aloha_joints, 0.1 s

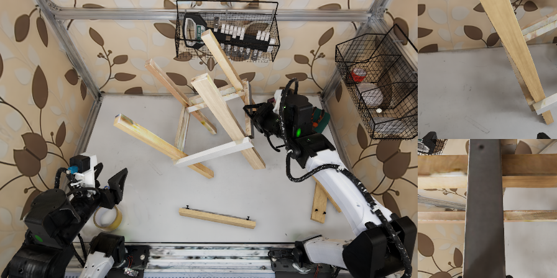R joints 18 78 67 -11 -19 61, 390 -121 301, 73 58 -35, -4 -48 -88, 26. L joints -9 18 51 -51 4 -3, 169 260 315, 93 -25 -28, -24 -97 7, 67. Camera -98 -1 873, 55 1 -83, 2 -100 0
[-0.157, 0.308, 0.888, -0.884, 0.077, -0.053, 0.72, 0.314, 1.353, 1.163, -0.193, -0.329, 1.069, 0.28]

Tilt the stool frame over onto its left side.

[-0.157, 0.308, 0.888, -0.884, 0.077, -0.053, 0.73, 0.191, 1.391, 1.346, -0.379, -0.441, 0.902, 0.00]
